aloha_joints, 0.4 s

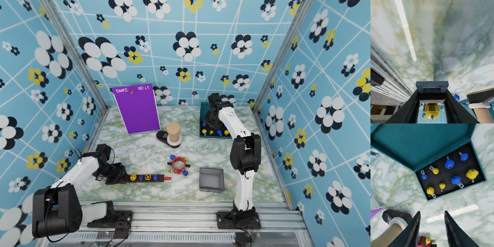R joints 13 120 111 -59 1 41, 484 -202 141, 36 6 -93, -44 -87 -22, 44. L joints 9 73 39 -57 21 -83, 177 269 55, 1 -36 -93, 100 3 0, 40. Camera -110 -53 880, 63 1 -78, 1 -100 0
[0.150, 1.267, 0.676, -1.002, 0.362, -1.455, 0.43, 0.219, 2.095, 1.936, -1.029, 0.022, 0.710, 0.47]

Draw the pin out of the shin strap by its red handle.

[0.139, 1.303, 0.712, -1.023, 0.360, -1.416, 0.00, 0.235, 2.044, 1.854, -0.955, 0.024, 0.674, 0.47]
